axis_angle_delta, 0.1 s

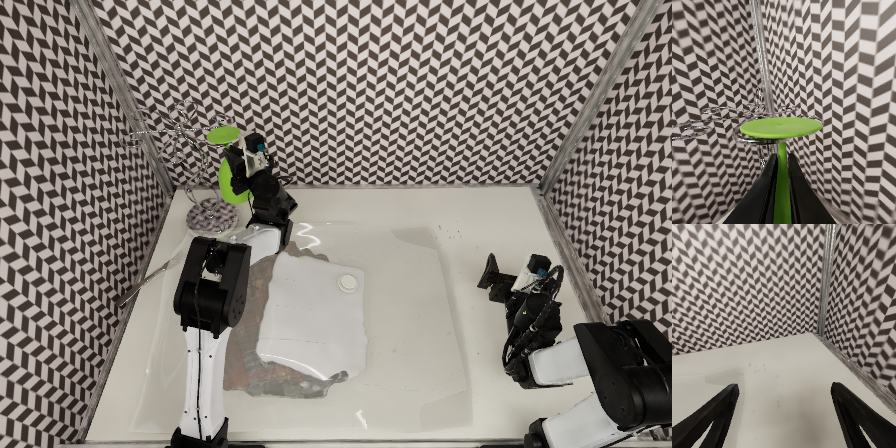R 367 -323 149, 98 -19 -5, -19 -98 -7, 96. L 576 308 292, 69 68 25, 72 -68 -11, 9. Camera -109 67 878, 63 0 -78, 0 -100 0

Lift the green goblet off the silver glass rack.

left position: -0.9 -0.3 0.9; rotation: 0.20 -0.13 -0.97 1.5; gripper: 0.0
